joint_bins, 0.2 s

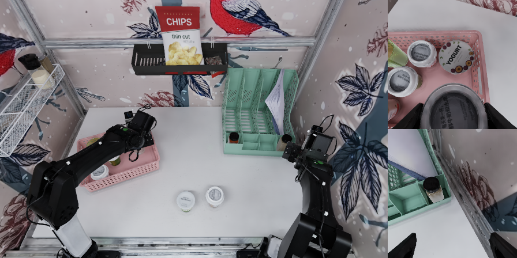R joints -27 72 53 -22 1 0, 331 -471 187, 66 -34 -67, -45 -89 0, 85. L joints -27 101 81 -42 -29 -39, 417 182 160, 58 25 -77, 35 -94 -4, 72. Camera -124 -59 875, 64 0 -76, 0 -100 -1

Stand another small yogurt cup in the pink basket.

128 128 128 128 128 128 254 136 130 125 132 125 124 203
